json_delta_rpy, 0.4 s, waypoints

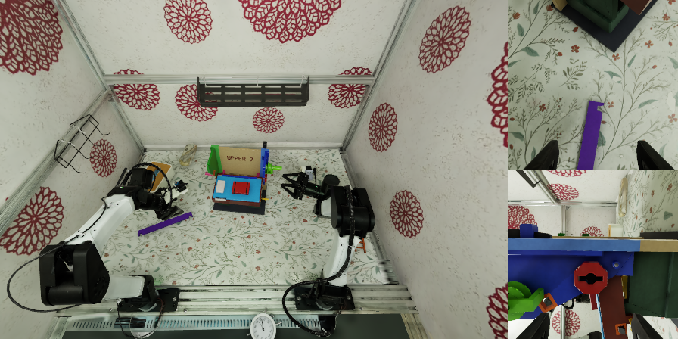R 408 -196 153, 40 92 0, 0 0 -100, 62. L 306 244 135, 36 -40 -84, -84 -54 -10, 61. Camera -130 -64 879, 64 0 -77, -1 -100 0

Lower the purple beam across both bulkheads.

{"right": {"position": {"x": 0.0, "y": -0.1, "z": 0.0}, "grip": 0.67}, "left": {"position": {"x": -11.1, "y": 46.2, "z": -38.2}, "rotation": {"roll": 3.0, "pitch": 6.3, "yaw": -5.4}, "grip": 0.66}}
